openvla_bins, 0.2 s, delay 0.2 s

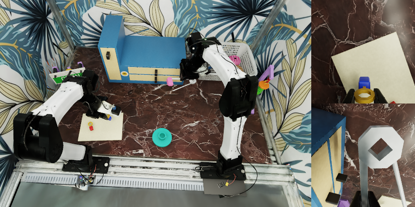R 131 -126 896, -33 40 86, 20 92 -35, 7. L -225 56 838, 31 52 79, -31 85 -44, 22. Camera 848, 2 -52 -86

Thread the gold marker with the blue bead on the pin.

128 128 128 128 128 128 0 147 121 128 155 117 122 0
